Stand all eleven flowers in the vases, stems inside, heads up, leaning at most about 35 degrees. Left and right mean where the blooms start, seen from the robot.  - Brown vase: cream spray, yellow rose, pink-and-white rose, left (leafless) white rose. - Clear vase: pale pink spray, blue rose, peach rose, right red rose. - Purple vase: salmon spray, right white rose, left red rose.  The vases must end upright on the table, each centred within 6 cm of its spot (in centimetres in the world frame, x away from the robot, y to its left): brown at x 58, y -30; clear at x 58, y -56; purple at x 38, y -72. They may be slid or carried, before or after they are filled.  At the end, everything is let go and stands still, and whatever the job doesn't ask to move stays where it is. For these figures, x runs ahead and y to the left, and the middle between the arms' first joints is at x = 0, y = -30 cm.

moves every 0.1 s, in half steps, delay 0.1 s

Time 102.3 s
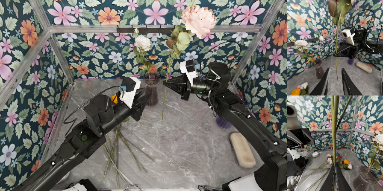C551 R520618369403511520520502598003 L498613345571508570570500429029

R584448492504544499500 L443608501446470516500
R586458501503550497500 L445612503444468514500
R583474509497550497500 L442612503442466514500
R582486516493552496500 L439610500442466514500
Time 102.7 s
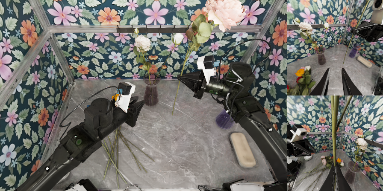C551 R533607366409508541541497591003 L492624345562526574578489439029

R584488519493554496500 L435606498443464513500
R587482516493554496500 L434598497446464513500
R589472512496554496500 L435594496446464513500
R590462508500554497500 L438592496446464513500
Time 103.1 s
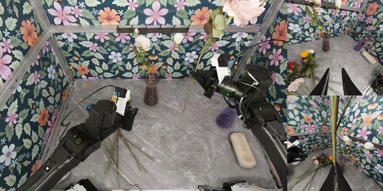C551 R547603367423510562563499578003 L484638345549548573587480455029

R590458505502554496500 L436588494446464513500
R590460505502554496500 L437586491446466513500
R592460507502554496500 L435584487446466513500
R592464507502554496500 L438584484447466511500
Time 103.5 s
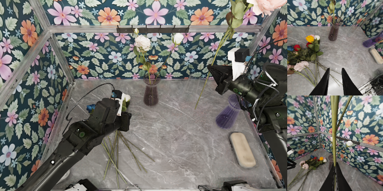C551 R563595366444510582583497556003 L476651346533569565594476477029

R595464507502554496500 L440584480447468511500
R595462504502554496500 L441582479446468510500
R596458502502556496500 L443582477445470511500
R595458501502556496500 L445580475445470511500
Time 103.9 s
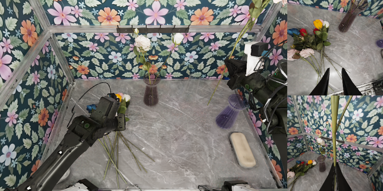C551 R577589365468509594594495533003 L468663346520583551597478497029

R596462505502556496500 L446580472445470511500
R600474515499554496500 L444578470446470510500
R601484522497554497500 L444576470445470509500
R601494528497548497500 L444576467443470510500
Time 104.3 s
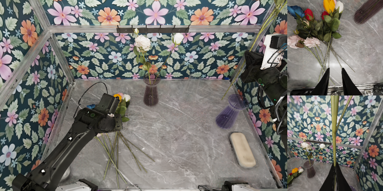C551 R588582364490506599599494510003 L462673346511593536598483514029

R597500532497544497500 L447576465443470510500
R594508538500538497500 L449574463443470510500
R585512543502530496500 L449570463443470510500
R556506533504518496500 L461546462456478509500
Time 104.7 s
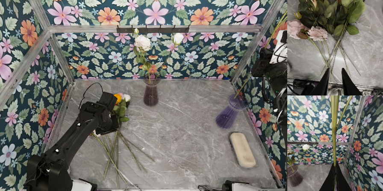C551 R605584368515510598599494486003 L453687346504599512594493533029

R546508534507512496500 L475522463469486505500
R539510535507510496500 L488500464479492504500
R539510538507508496500 L490496466482494504500
R529506533506506497500 L490496466483494505500
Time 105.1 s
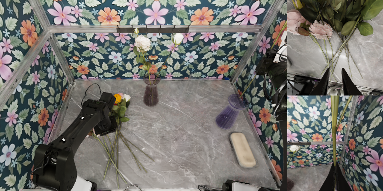C551 R612587371522510597598494479003 L452690346503600507593495537029

R522504529506504497500 L488500464483494505500
R518502524507502496500 L488502467484496504500
R519502523507502496500 L489502471486498502500
R518504524504502496500 L493502479489498503500
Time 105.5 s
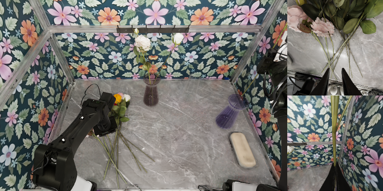C551 R615589374525509597597494476003 L451690344502600503592498538029

R515502524 L495502486491500503500
R514502523 L499502493
R514502520504500496500 L500502497
R511502520506500497500
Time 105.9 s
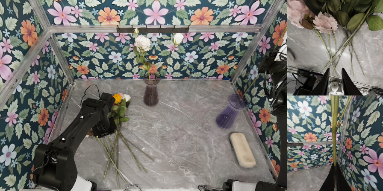C551 R618590375527509596596494474003 L450690342501600499592500539029

R504500518504498496500
R502500517
R501498513
R501496510504498496500
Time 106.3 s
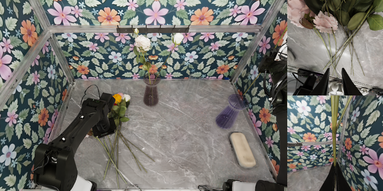C551 R619590376527509596596494473003 L450690342501600498592500539029

R501496510504498496500
R498498510
R498502507
R498502504
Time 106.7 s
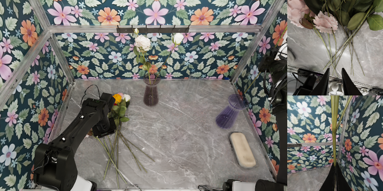C551 R619590377527507596596493474003 L450690342501600498592500539029

hold
hold
hold
hold
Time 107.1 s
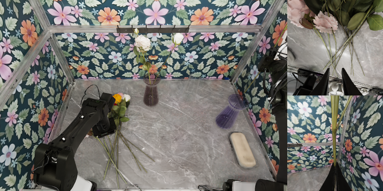C551 R619590378526506596596492474003 L450690342501600498592500539029

hold
R495522491 L498526507503498500494
R490542484 L497550511503496500494
R486560477 L495576513501494499490
R484550468 L491590511500492500494
R482540473509500497500 L493588513500492500500
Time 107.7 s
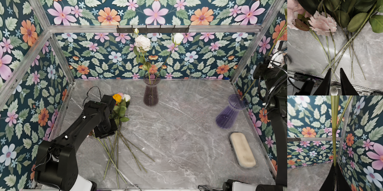C551 R619601377526512596596492475003 L451696343501600499592500539020

R488540481511502497500 L494580514503494500500
R493544490510504496500 L496566510504494499500
R496550496509504497500 L494558506504494499500
R501550499507504499500 L494552503503494500500
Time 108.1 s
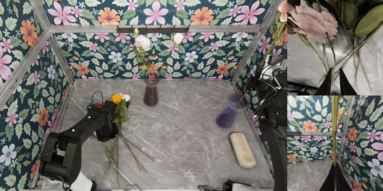C551 R616616376525514596597492476003 L450708345501600499591500540018

R504546496508504500500 L496552501
R511542497507504504500 L494540497
R516542499505504509500 L494526494
R523538501505504514500 L493514493
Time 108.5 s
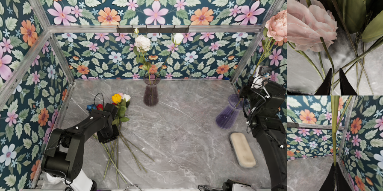C551 R617629377525517595597492476003 L450713346501600500591499541018

R527544505504502521500 L493512490
R528550509501500524500 L492512486
R525558515498498527500 L492512486
R522560515496496528500 L493510487
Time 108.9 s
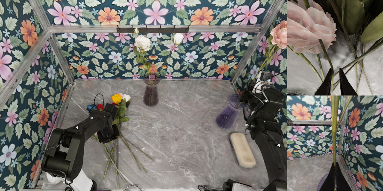C551 R622637377526520595596499474002 L450714346501600501591498541018

R521560516496496528500 L493504493
R512536510498496521500 L496502496
R510532510500496520500
R508528509500496517500
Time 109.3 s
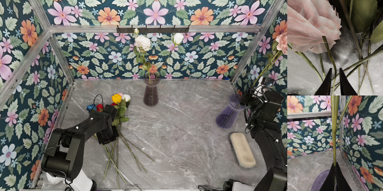C551 R626647379523527594596509474002 L450715345501600500590499543018

R511534509498498518500
R508530506498498516500
R504524504498498513500
R504516504500498511500
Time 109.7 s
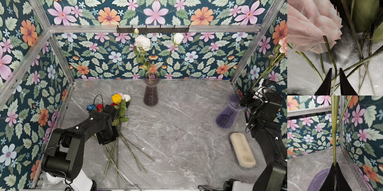C551 R628653380521530593595515474002 L449715345501600500590500543018

R504516504500500511500
R507518504500500511500
R506520503498500510500
R506520503498500510500
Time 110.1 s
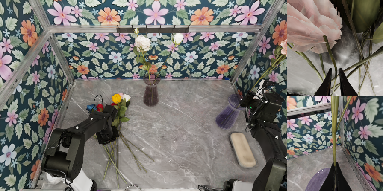C551 R630656381519531593595518474002 L449715345501600500590500543018

R504518504498500510500
R503514503500500508500
R501508501500500506500
R503504500
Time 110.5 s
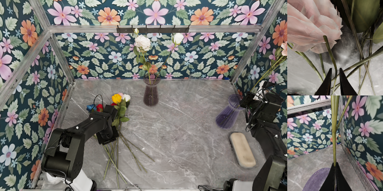C551 R630658381518533593594521474002 L449715345501600500590500543018

hold
hold
hold
hold
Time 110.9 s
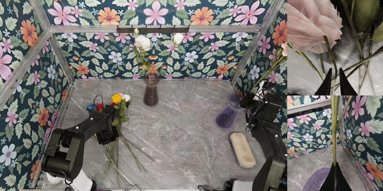C551 R630658381518533593594521474002 L449715345501600500590500543018

hold
hold
hold
hold
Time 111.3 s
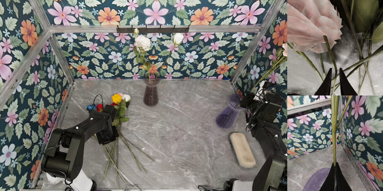C551 R630658382518533593594522474002 L449715345501600500590500543018

hold
R500500500500500500529 L500500500500502500494
R500502500500500500529 L500500500500502500494
R500500500500500500518 L500500500500502500491
L500500500500500500493
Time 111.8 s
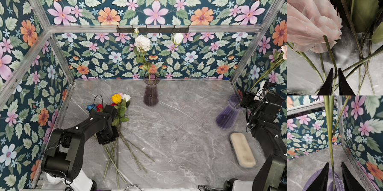C551 R630658381518532593594522474030 L449715345501600500590500543011

L500500500500500500495
L500500500500500500495
hold
hold
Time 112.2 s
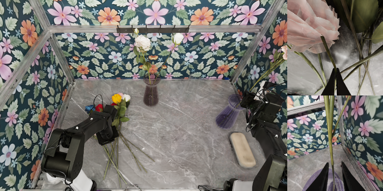C551 R630658382518532593594522474030 L449715345501600500590500543004

hold
hold
L500500500500500500504
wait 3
R495500474500500500516 L498470504511500503500
R490498449500500500516 L497440508522500509500
R487492449500500500509 L497438508522500509500
R484476443 L497430506524500513500
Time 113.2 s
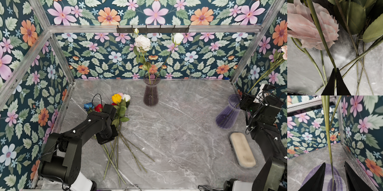C551 R630660376519534592594522473046 L449708346499600510591497542004

R482476443 L497430506524500516500
R483494442 L498430507522498515500
R473496437499492501500 L510416516532500514500
R465494437499486501500 L516408523539502515500
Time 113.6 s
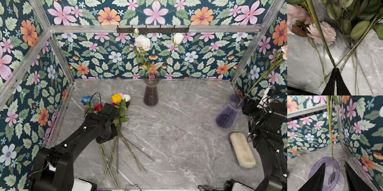C551 R628656368519531593594523473046 L449699345493598520592499540004

R465498448499486501500 L518424522534502512500
R446492458503476500500 L526424525539506512500
R429494466504468502500 L536424526542508512500
R413494472506458503500 L553418530551514513500
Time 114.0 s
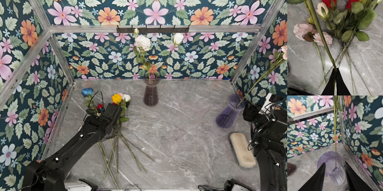C551 R622654361512528595595524481046 L454689345488593536594499533004

R403486479508452500500 L559410535556514510500
R398482486511448500500 L558408541558514509500
R393484489511444500500 L560408543559512507500
R390478489514444500500 L561408541559516507500
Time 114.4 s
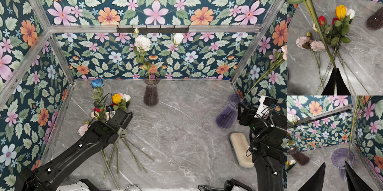C551 R612653360494524597597526500046 L462681346489583555598498522004

R390470489517444500500 L565404540561518506500
R390466486520444500500 L564406538559522504500
R393466486520446500500 L564412536556526504500
R396466483520446500500 L564420533554530504500
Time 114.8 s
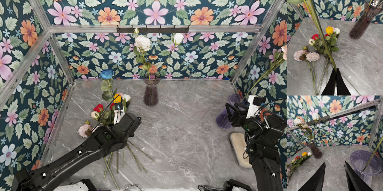C551 R595650361465517592592526530046 L473670349496565576600498507004

R399466483518448502500 L569420531552532503500
R400470485518448502500 L571418529550536500500
R401472483517448503500 L573416527548540498500
R401474483517448503500 L576418525545544495500
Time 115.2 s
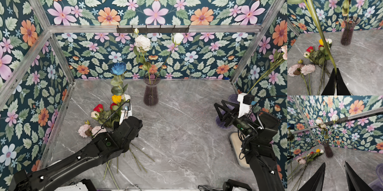C551 R581646361445511583582524552046 L479664351506552585600502491004

R404470481518450502500 L580422520543550495500
R404468481518450502500 L584424516541554494500
R407466481520450503500 L586424515540558493500
R408462482520450503500 L583420515538558491500
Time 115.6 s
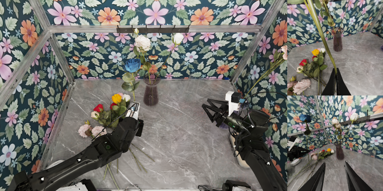C551 R564645361423504564563521575046 L489659353527539588594508467004

R410456481523452503500 L582418513540558490500
R409446479525452503500 L585420508540560490500
R410442478527452505500 L586428506540562493500
R411446479525452503500 L586430504540562493500
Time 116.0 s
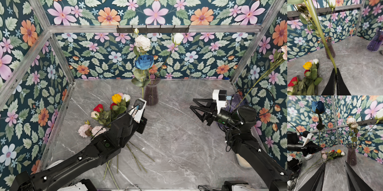C551 R548642361409499542541517590046 L497653356548529583584513447004

R413450481523452503500 L585424502540562493500
R413452481521458505500 L567428497534548490500
R414456482520462503500 L550426494530534488500
R415460487514472503500 L534420495527522485500
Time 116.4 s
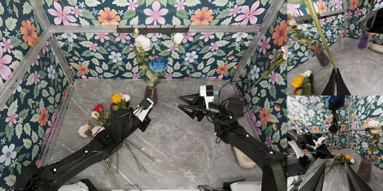C551 R532637360402495519518509598046 L504654357564525573571518431004

R417462494511478503500 L526422498523514484500
R443472499507488502500 L521428502522510485500
R449480507504498502500 L518428505520508484500
R453484514 L514434506519506485500
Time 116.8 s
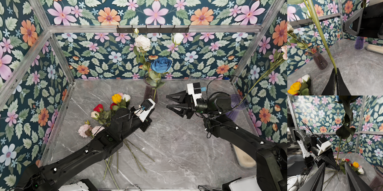C551 R521633358400493506506504600046 L507650356568521570568519429004

R446482516501504501500 L510454504514504489500
R461488520499506501500 L503474503509502492500
R470492523497508500500 L501488501
R471494522497510500500
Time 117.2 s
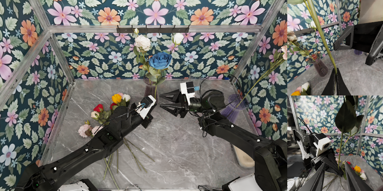C551 R515631357400492504504502600046 L508644356570513570567520429004

R468490519497508500500
R470490518497508500500 L499506501
R476492518497508500500 L499506501
R477492519497508500500 L500506500
